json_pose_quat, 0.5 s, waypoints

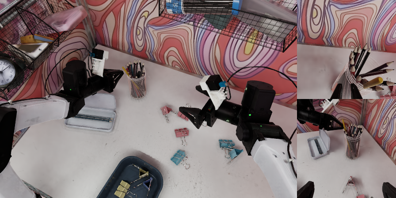R 476 -8 215, 22 92 -32, 97 -24 -2, 93. L 516 283 156, 90 -33 -30, -22 -91 35, 11. Camera 135 -10 722, 48 21 -85, 40 -92 0
{"right": {"position": [0.476, -0.008, 0.215], "rotation": [0.366, -0.643, -0.498, -0.453], "gripper": 0.093}, "left": {"position": [0.516, 0.283, 0.156], "rotation": [0.211, 0.806, 0.011, 0.554], "gripper": 0.011}}

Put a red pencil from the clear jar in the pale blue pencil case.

{"right": {"position": [0.476, -0.008, 0.216], "rotation": [0.367, -0.642, -0.499, -0.452], "gripper": 0.094}, "left": {"position": [0.531, 0.278, 0.160], "rotation": [0.217, 0.803, 0.019, 0.556], "gripper": 0.010}}
